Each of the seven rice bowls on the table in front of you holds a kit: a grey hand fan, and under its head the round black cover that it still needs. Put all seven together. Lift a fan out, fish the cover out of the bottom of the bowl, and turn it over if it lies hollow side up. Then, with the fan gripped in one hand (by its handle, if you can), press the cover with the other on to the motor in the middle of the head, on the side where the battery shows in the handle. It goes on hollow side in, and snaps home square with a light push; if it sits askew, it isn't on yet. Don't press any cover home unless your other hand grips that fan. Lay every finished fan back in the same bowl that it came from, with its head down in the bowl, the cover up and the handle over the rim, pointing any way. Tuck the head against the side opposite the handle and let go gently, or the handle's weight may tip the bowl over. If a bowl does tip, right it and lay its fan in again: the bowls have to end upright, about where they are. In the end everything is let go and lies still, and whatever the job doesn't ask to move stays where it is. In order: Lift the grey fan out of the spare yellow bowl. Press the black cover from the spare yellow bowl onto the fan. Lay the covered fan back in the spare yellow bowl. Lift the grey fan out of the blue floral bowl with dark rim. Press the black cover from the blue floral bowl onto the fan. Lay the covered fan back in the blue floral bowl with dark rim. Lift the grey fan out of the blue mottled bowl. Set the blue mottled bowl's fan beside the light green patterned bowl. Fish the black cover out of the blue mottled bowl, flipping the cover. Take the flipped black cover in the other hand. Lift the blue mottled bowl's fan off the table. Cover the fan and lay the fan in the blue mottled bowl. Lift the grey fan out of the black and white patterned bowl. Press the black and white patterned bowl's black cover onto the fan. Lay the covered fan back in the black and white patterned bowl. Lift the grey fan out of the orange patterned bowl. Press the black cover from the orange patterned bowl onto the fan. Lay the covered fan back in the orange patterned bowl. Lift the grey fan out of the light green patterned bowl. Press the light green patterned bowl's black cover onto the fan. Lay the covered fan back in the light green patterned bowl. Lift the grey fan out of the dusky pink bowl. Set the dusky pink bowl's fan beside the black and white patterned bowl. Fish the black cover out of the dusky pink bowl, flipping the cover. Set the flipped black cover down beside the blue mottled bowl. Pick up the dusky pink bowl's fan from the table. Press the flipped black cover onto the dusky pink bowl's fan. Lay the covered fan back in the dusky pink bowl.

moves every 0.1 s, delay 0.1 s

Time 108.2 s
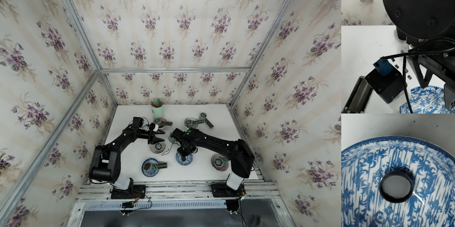C549 R527702331500600500583500555049 L493673350599516496496498400047

hold
hold
hold
hold
R496508503
R492516505
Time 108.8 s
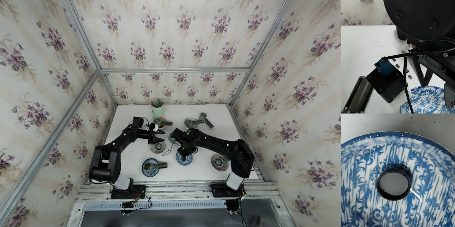C549 R528702331501600500583499555049 L493673350599516496496498400047

R492526505
R493530505
R494526504
R493521505502501504500
R492517506502501504500
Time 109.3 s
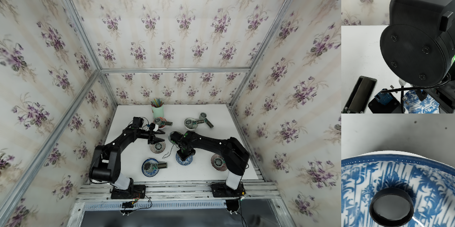C549 R528712331504600498583498555049 L493673350599516496496498400047

R493514505502501504500
R493513505502500503500
R494511504501500503500
R495510504501500503500
R495507503
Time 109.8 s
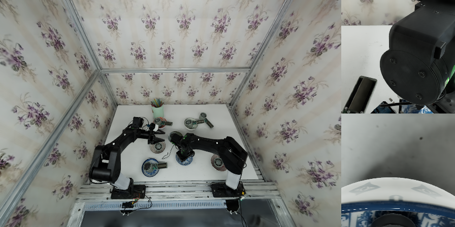C549 R527718332503600499583498555049 L493673350599516496496498400047

R496507503
R496508503
R497508502
R497506502501500502488
R496503502501500502488
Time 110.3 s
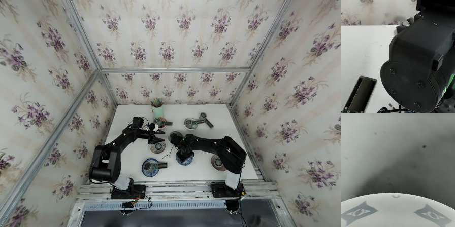C549 R527720332503600499583498555049 L493673350599516496496498400047

R496501502501500502493
R497501502
R497501502
R498501501
hold
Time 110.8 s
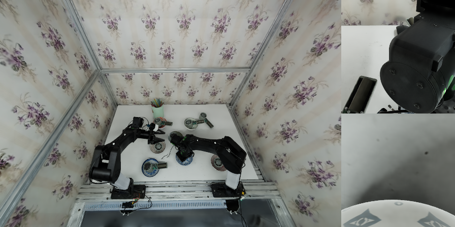C549 R526721332501600500583499555038 L493673350599516496496498400047

hold
hold
hold
R500500500499500500462
R500500500499500500462
